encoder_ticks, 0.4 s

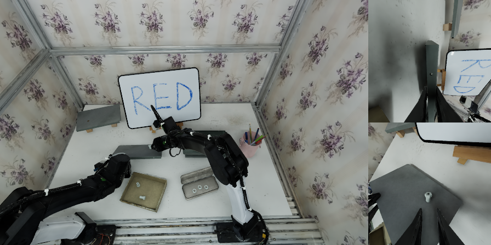R joints 36 120 82 -13 -20 14, 378 63 74, 27 64 -72, 58 -70 -41, 23. L joints -36 72 23 10 -29 -112, 303 193 84, 84 2 -55, 55 1 84, 12. Camera -146 -66 863, 65 -2 -76, -2 -100 0
2462,3412,2980,1895,1822,2208,23,1639,2865,2304,2163,1716,775,12

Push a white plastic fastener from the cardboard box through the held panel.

2462,3411,2984,1904,1825,2205,23,1641,2864,2302,2175,1734,785,0
